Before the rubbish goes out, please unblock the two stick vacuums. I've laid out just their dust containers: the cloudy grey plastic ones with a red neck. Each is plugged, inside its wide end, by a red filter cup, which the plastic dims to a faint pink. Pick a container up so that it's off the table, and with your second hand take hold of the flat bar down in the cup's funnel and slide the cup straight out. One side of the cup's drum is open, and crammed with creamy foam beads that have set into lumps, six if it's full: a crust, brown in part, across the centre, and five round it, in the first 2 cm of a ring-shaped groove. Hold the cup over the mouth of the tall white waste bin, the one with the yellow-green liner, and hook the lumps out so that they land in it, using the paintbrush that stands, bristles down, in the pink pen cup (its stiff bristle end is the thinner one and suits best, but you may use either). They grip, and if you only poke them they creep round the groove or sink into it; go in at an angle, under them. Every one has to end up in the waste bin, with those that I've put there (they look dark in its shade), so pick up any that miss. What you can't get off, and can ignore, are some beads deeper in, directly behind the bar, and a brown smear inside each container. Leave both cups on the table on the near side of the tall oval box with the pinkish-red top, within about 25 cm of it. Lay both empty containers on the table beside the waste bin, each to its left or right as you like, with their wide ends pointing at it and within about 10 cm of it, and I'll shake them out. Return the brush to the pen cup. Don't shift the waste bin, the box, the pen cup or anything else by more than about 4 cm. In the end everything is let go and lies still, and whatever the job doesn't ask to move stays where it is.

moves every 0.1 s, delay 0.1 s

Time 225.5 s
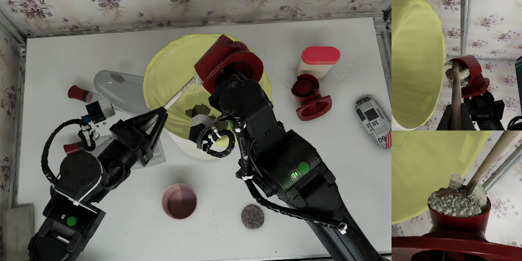C575 R508657323481550584432431526019 L476662305566511575502401513009

R517498508501504501490 L502508496496503502492
R517498508501504501490 L503507496496503502492
R516498507501504500490 L503506496497502501492
R515498506501503500490 L502505497498502501492
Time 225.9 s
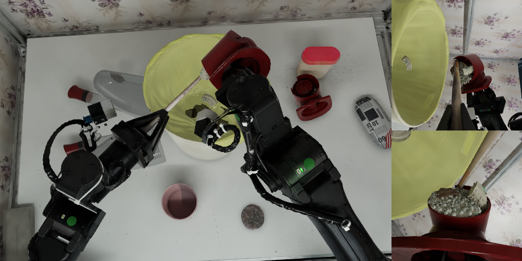C575 R512656325484550585433431528019 L476663305567513573503401515009

R514498506501503500490 L502504497
R515499506500503500490 L501505498
R514499506500503500490 L502505497498501501492
R511498504 L502504497
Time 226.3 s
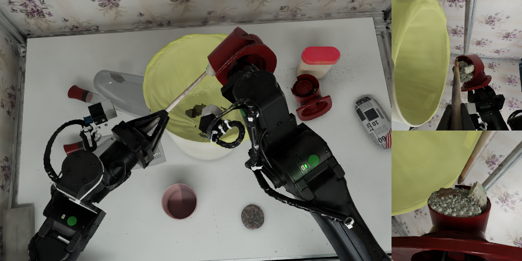C575 R514656326486550585434431530019 L477664305567514573503401516009

R508498503 L501502498
R506499502 L500502499
R506499502 L500502498
R506498502 L500502498
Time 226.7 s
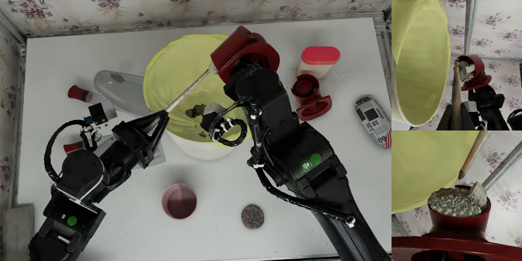C575 R515656327487550586434431530019 L477664305567514573504401516009

R506498502
R505499501
R502499500
hold
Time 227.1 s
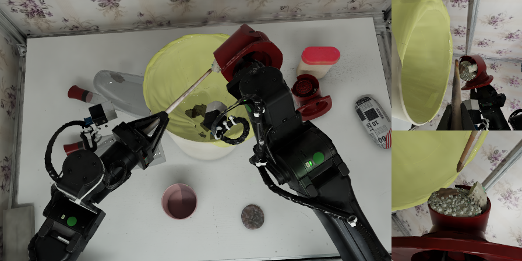C575 R517656327488550586435431531019 L476665304567516573504402518009

L501498500
L501498500
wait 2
R493491511505498507490 L494490508502504497492
R485482521510495513490 L488483516504508494492
R482476529514494517490 L481476526505508492492
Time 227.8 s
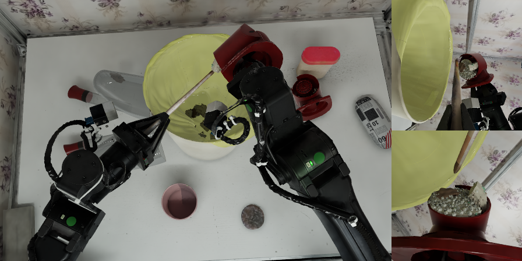C575 R516655328486549586436429529019 L476665304569515571504402518009

R480476533515494519490 L480473531506507492492
R481483532512494517490 L485475526506507493492
R480487533511493516490 L486473524506507493492
R481488535512492516490 L485471525506507492492
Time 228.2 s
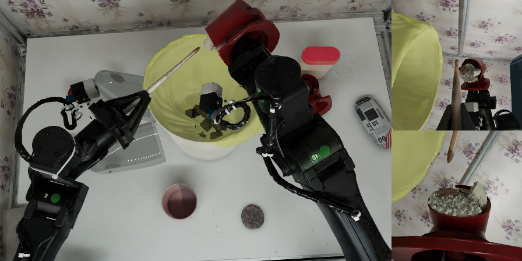C575 R513646335475534591447417516019 L467659314572508569497401514009

R483487530511493514490 L487474523506506493492
R484479529514492516490 L487472524506506493492
R484475528516491517490 L487469524507507493492
R486469529519489518490 L486464526508507493492
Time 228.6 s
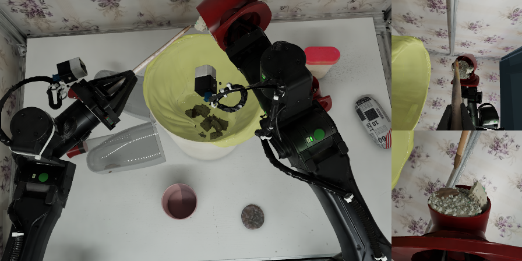C575 R510642342466521591457410504019 L462651321575500566491401510009

R489467528521488518490 L485463525508507493492
R491466524522486517490 L490465520508508493492
R491465520523486516490 L493466516508508493492
R493466514523485514490 L496469512508508494492
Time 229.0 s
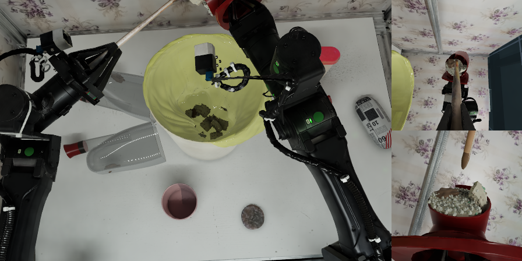C575 R509633350455499589472405485019 L457640329578490561485401503009

R494468510524484513490 L497470509508508495492
R497469504525484511490 L499474505508507495492
R500469499526484510490 L501477503509507495492
R502473494526484507490 L503482499509507496492
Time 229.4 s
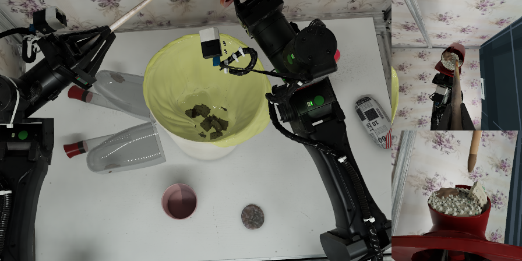C575 R509624354446475580486409462019 L457630330583481553480402496009

R503479492526484505490 L505485498509507497492
R505486489525484503490 L507490494509507498492
R506491486525485501490 L509494491510507498492
R507496482525486499490 L511500489510506498492
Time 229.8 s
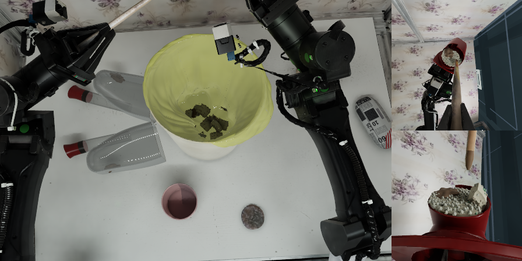C575 R511617352437454563497421439019 L459625328586474545477403489009

R507500479525486497490 L512508489509506499492
R507508478525487495490 L515519489508507500492
R508516479524488493490 L515523487508507501492
R508523479523489492490 L515526485509506501492
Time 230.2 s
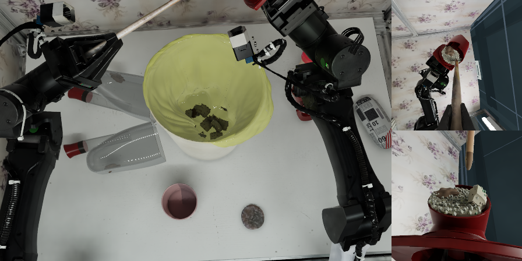C575 R515614345429442540504440420019 L462626323588470536476405481009

R508526480521491491490 L514527486509505501492
R505522485515493493490 L510520489508504501492
R504522491510495494490 L507515491507503501492
R503522497506497495490 L506515494506502501492
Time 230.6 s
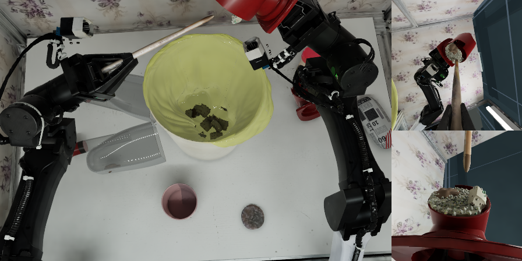C575 R519618338422441521507459409019 L467634319591470528477406476009

R504523503503498496490 L506519497503501501492
R504524509500499497490 L507519499
R504526513498499498490 L505516501
R504525515496499499490 L505514501502500501492
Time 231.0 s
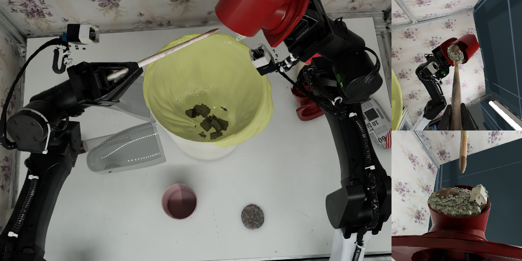C575 R520619334419443512506470405019 L468637317592471525477406474009

R504524515496499499490 L504513501
R504522515496499500490 L504514501
R504521515496499500490 L504516502501500500492
R504518516494500501490 L503513503
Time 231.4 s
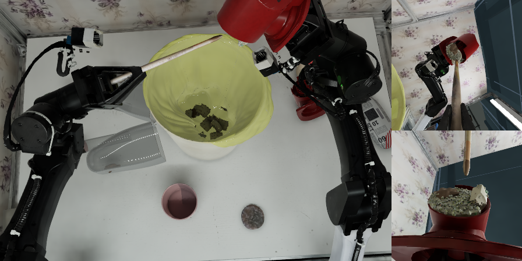C575 R521622333417445509506474404019 L469640316593471524478406473009

R503516516493500501490 L502509503
R502514516493500502490 L502509505
R502513517492500502490 L502510506
R502513518492500502490 L502510507
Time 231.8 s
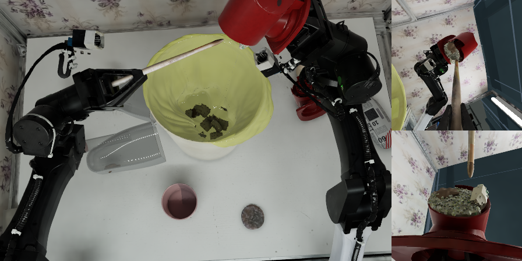C575 R521623333416446508506476403019 L470640315593471523478407471009

R502513518491500502490 L502510507
R502512517492500502490 L501509507
R502509515493500502490 L501508507
R502506510495501502490 L500505506
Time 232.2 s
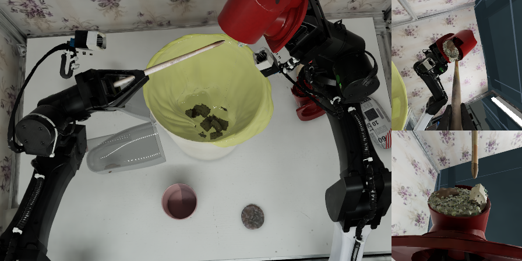C575 R521626335416446510507472404019 L470642315593471523478407472009

R502501505497501502490 L500501503
R502497501 L499499502
R502495498 L499498501
R501495497 L499498501
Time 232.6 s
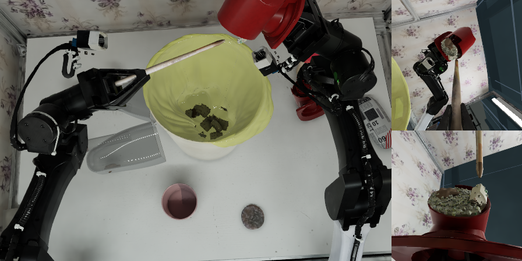C575 R521628338417446513507468406019 L470643316593471523478406472009

R501495496
R500496496
R500496496
R500496496
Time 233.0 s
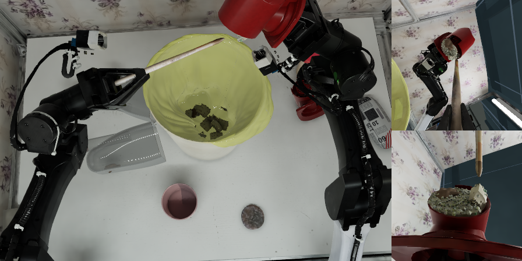C575 R522628338417446513507467406019 L470643316593471524478407472009

R500496495
R500495495
R500496496
R500495495
R500495495
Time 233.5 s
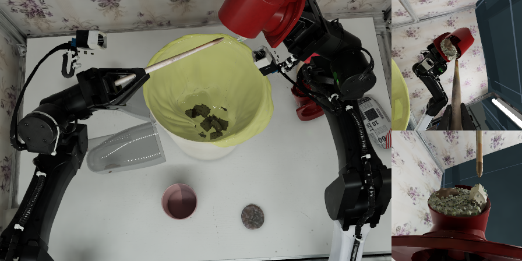C575 R522628338417446513507467406019 L470643316593471524478407472009

R500495495
R500495496
R500497497
hold
hold
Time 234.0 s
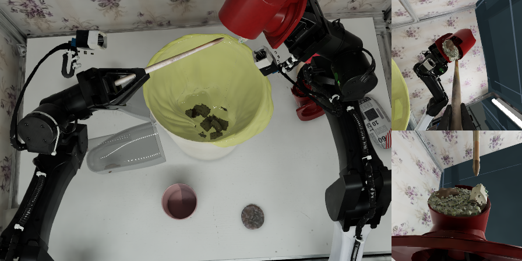C575 R522627337417445513507468406019 L470643316593471524478407472009

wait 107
R494500498500499500490 L500497498502500500492
R489500496500497500490 L499495496505500500492
R485500494500496500490 L499493495506499499492
R481500493500496500490 L498492494508499498492
R478501492500495500490 L498491494508499498492
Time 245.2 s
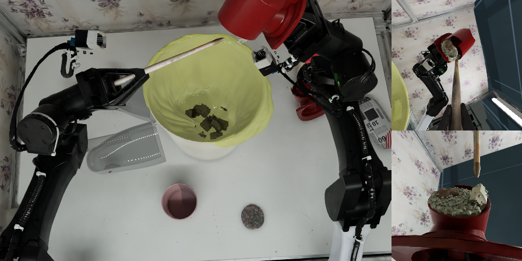C575 R521626336417445511507469405019 L470642316593470523477407470009

R478501492500495500490 L497490495508498497492
R480501492500495500490 L497491496507498497492
R480501492500495500490 L497490496507497497492
R478501491500495500490 L497490496507497497492
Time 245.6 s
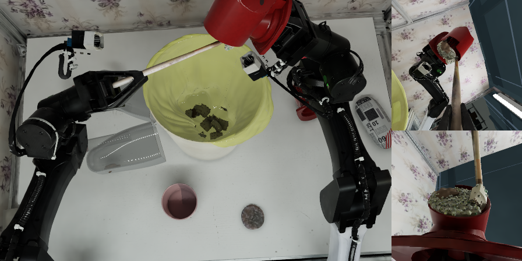C575 R515626334417445508512469406019 L470640314592468521477410464009

R475501490500494500490 L497490496507497496492
R475501489500494500490 L497490495508497496492
R476501490500494500490 L497490495508497496492
R480503492499495500490 L497492496506498497492
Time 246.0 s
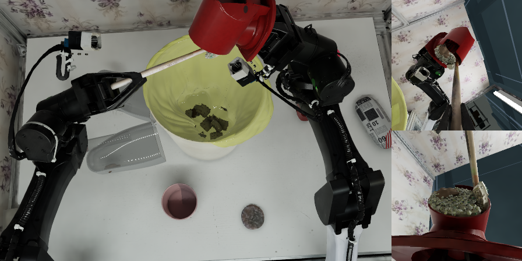C575 R508626331416445503517469406019 L470638312592465520476412459009

R482503493499496500490 L497493498505498497492
R487504496499497500490 L498496499503499498492
R490504498 L499499500501499500492
R493504500 L500501501
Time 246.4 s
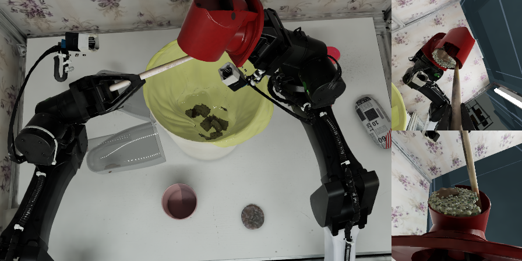C575 R505626328416445500520470407019 L469637311591464518475414455009

R495504500 L501503501499500501492
R496504501 L502504501498501502492
R496504501 L502505501497501502492
R497504502 L502506502497501503492
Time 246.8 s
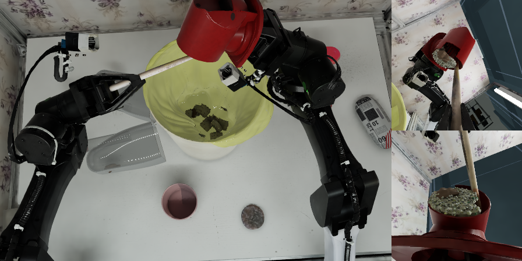C575 R504626328416445500520470407019 L469637311592464518475414455009

R498504502 L502507502497501503492
R499504502 L502507502496501503492
R499504503499500500490 L502507502497501503492
R500504503 L502508502496502503492
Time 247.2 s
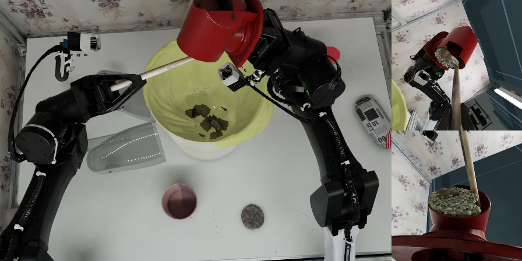C575 R504625328416445499520470407019 L470638311592465518476413456009

R501504504 L503509502495502504492
R502504504 L503511502494502504492
R503504505 L503512503494502504492
R503504505499501500490 L503513503493502505492
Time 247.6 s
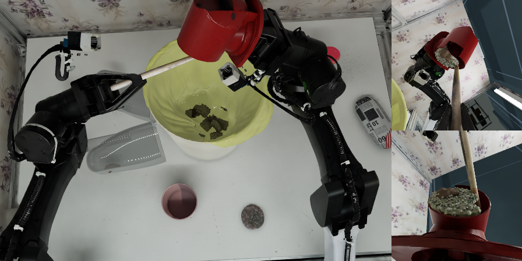C575 R505626328416445500520470407019 L470638311592466518476413457009

R503503505 L504514503493503505492
R504503505 L504515504492503505492
R506502505499501501490 L504516504492503505492
R508502506499502501490 L504517505491503505492
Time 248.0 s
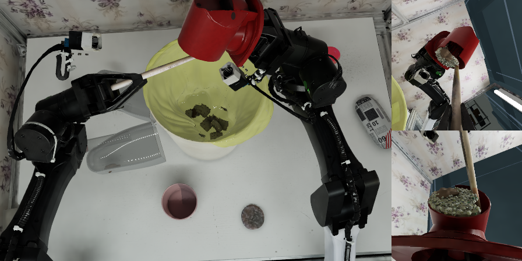C575 R505626329416446500519470407019 L470638312593467519477412459009

R510501506499502502490 L504517505491503505492
R512501508499503502490 L504518505490503505492
R514500508499504502490 L503517505490503505492
R519500511499505502490 L503516506490502504492
